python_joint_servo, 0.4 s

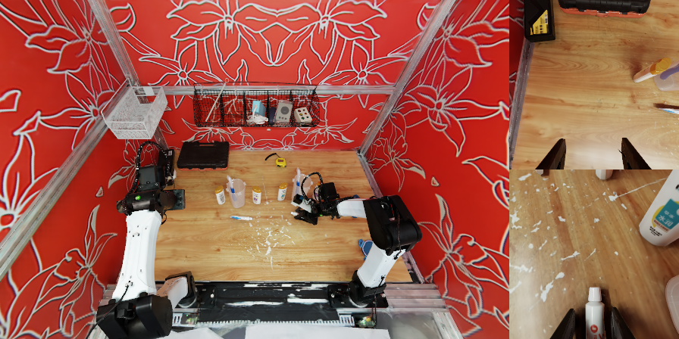R joints 12 104 46 -8 -38 -53, 325 -134 17, 21 67 -71, 95 -30 0, 34. L joints 11 63 66 -60 3 6, 273 350 229, 55 6 -83, 9 -100 -1, 49. Camera -128 62 873, 65 0 -76, 0 -100 0
right.servo_j([0.203, 1.815, 0.806, -0.138, -0.664, -0.920])
right.gripper.move(0.034)
left.servo_j([0.188, 1.106, 1.154, -1.041, 0.059, 0.104])
left.gripper.move(0.049)

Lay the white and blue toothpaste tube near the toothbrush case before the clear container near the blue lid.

right.servo_j([0.164, 1.611, 0.877, -0.432, -0.643, -0.942])
right.gripper.move(0.042)
left.gripper.move(0.050)
